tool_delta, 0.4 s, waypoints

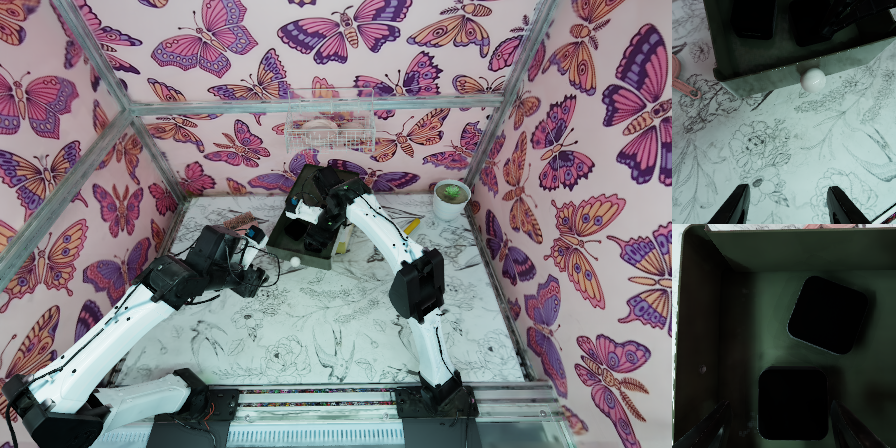R -80 690 512, -48 87 11, 28 3 96, 68. L -210 650 372, 31 81 50, 85 0 -53, 50. Camera 895, -2 78 63, 100 2 0

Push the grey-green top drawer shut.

R507492444492504509499 L529522551514516479499
